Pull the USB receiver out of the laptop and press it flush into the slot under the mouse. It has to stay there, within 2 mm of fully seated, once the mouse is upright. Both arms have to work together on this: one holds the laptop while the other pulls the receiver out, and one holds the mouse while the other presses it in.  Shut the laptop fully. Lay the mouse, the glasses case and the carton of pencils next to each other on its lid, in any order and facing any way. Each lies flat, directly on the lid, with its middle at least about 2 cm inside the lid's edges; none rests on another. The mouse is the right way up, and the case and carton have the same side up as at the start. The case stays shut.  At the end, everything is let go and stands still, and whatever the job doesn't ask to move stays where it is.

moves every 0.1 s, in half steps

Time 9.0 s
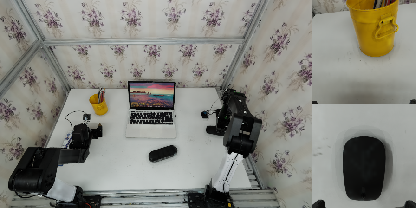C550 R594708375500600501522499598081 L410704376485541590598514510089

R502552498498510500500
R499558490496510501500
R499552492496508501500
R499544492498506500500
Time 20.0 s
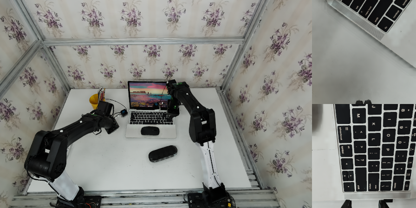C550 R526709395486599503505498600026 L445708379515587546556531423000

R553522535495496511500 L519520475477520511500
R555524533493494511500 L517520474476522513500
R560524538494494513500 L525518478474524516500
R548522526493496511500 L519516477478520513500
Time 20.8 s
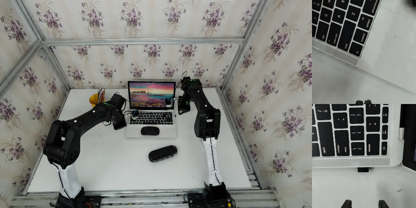C550 R541712403481598502505499600026 L457709381513595527531522408000

R487510494497498504500 L529524462459538526500
R487510494497498504500 L518524457461532525500
R489510493 L508522457465528525500
R491510495 L494518456472518520500
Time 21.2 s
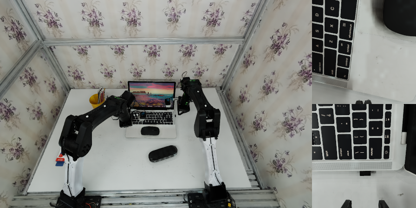C550 R539713402479598501504500600026 L465711380509599514514513402000

R496506499 L489516461474516518500
L489514465476514517500
L496514472478514517500
L498516470478516517500
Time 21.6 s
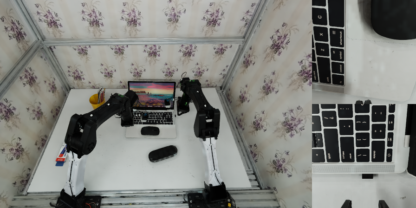C550 R539713402479598500504501600026 L467711380505600508507508401000

R500502502 L498514468476516517500
R500502502 L492514469478512517500
L486512470482508515500
L480512468483506512500
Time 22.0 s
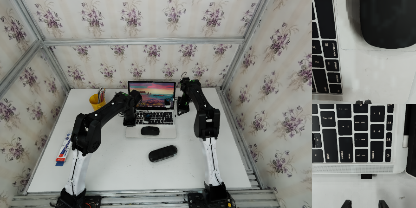C550 R539713402479598501504500600026 L469712379502600504501504400000

L478510473485504510500
L481510476487502510500
L481510478489500510500
L483510480491500507500
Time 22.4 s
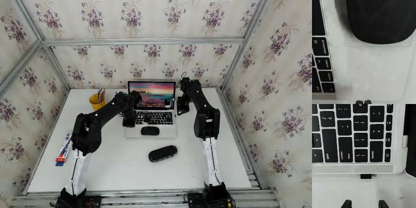C550 R539713402479598501504500600026 L468712377500600501500501400000

L488506485493500505500
L493506491
L495504493
L497504496
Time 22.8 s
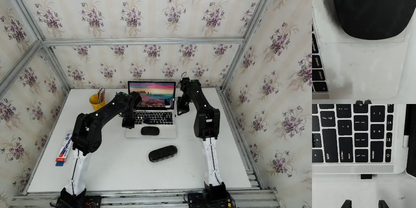C550 R539713402479598500504500600026 L466713376498600498500498400000

hold
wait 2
R496514503 L502514498
R492524503 L501524496
R488530504500498498500 L504528497
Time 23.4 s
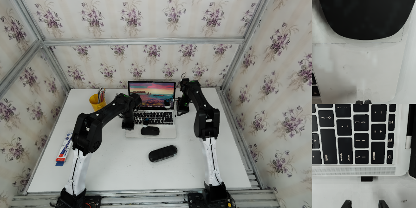C550 R539714402479598500504501600026 L466715374497600496500496400000

R489522506 L505516505
R489516506 L508512511508500497500
R493510505 L508510511508500497500
R495512507 L507514509506500497500
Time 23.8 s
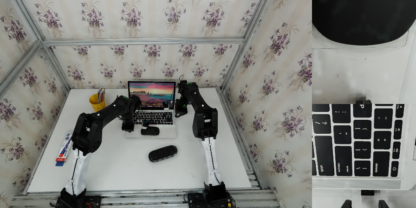C550 R537719402479598499502502600026 L465719374496600496500496400000

R495510507 L507510509506500497500
R495510505 L509510509506500497500
R492514503 L507512507
R494510503 L507512507
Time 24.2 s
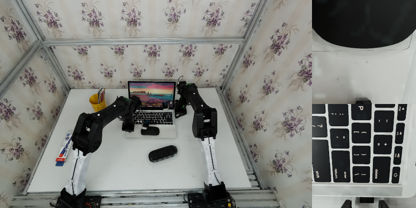C550 R536721402479598499502501600026 L465719374497600496500496400000

R497504504 L507512507
L507512505
L504510503
L504510503
L504512503
L504512503
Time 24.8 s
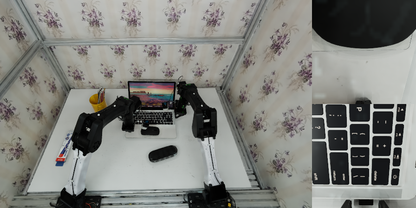C550 R536721402479598499502501600026 L465719374497600496500496400000

L504510503
L504512503
L504512503
L504512503
